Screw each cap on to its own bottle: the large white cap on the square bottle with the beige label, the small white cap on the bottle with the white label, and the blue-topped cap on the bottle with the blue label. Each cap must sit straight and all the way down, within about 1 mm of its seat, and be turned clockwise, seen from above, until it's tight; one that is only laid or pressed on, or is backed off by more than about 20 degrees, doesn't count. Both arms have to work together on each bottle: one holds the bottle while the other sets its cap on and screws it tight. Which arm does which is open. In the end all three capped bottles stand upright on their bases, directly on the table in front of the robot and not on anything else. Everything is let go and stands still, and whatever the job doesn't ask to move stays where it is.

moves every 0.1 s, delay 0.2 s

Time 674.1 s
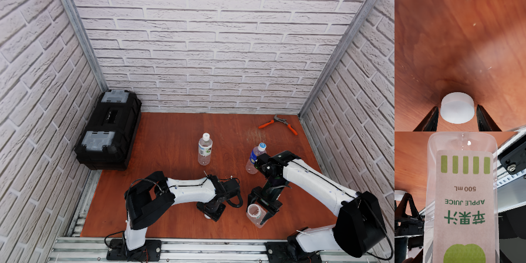C550 R558691309460576449567487427059 L518722320498600500583501444041

L501502500500500500484
L501501500500500500492
L501501501500500500492
R501500500499501500490 L501496501500500500492
R502500501498503499490 L500491501
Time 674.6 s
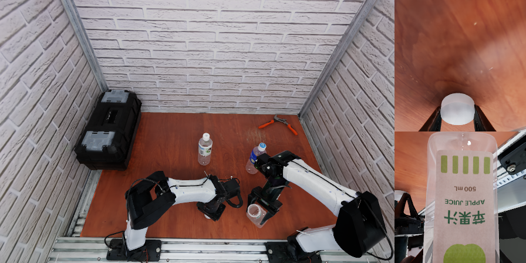C550 R558691309460576449567487427059 L518722320498600500583501444040

R504501502495507498490 L504472498
R506502502492511496490 L507454495501500498490
R507502501488515495490 L515431489502500495490
R507501500486517494490 L518417481503501492490
R505499499485517494490 L521408476504501490490
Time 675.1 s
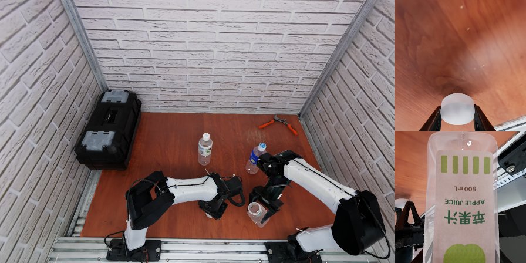C550 R560693311458575450560482422059 L522715320499600500583501444040

R503498498484517494490 L520407474505501489490
R500497497486514495490 L520414473505502489490
R498497497487511495490 L520419474506504489490
R494495495494503498490 L522427479506503489490
R492494493499496501490 L524435484507502489490
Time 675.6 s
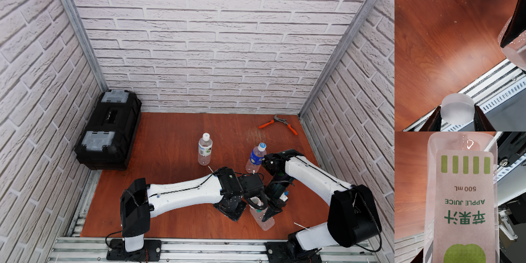C550 R562694312454572448544467416059 L537682310517598506578490438040

R489491492508487506490 L522455492506498492490
R488490491515480510490 L519470497505496495490
R490489494517480511490 L511481501504495497490
R492489498517482511490 L507485503503495497490
R495492502512488507490 L501488502503496498490
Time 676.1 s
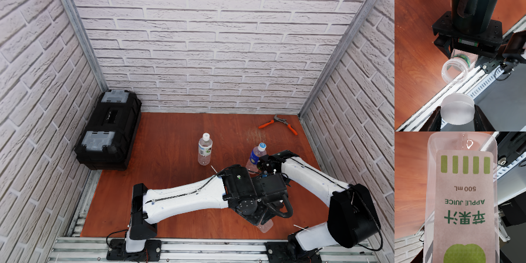C550 R559693309459573446558475422059 L548664305530595512576484436040

R496495503509493505490 L499489502502497498490
R497495504506496503490 L498491501502498498490
R497495504505498503490 L498492501
R497495503505498502490 L498492501
R497495503505499502490 L498492501
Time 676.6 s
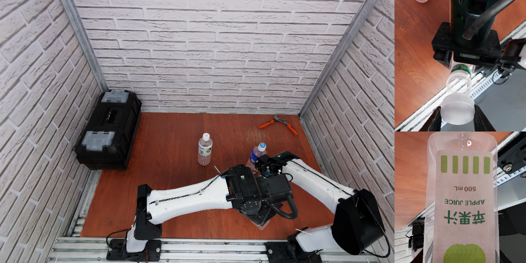C550 R559693308460575447565483426058 L549663306530594514577484439040

R497496503504499502490 L499492501
R498497502 L499492501
R499499502 L499492500
L499494500
L499496500
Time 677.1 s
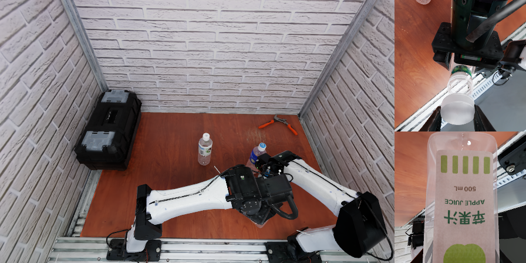C550 R558691309460576450567487427058 L549662306530594515578485439040

L499496500
L499496500
L499496500
L499497500
L499497500
L499498500
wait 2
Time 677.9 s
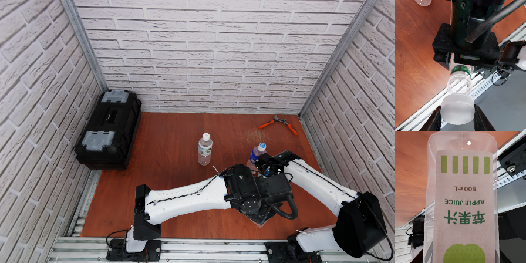C550 R558691309460576450567487427058 L548661306531594515578484439040

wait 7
L502504500499500500507
L504507500
L505511500
L506513500499499500500
L507513500
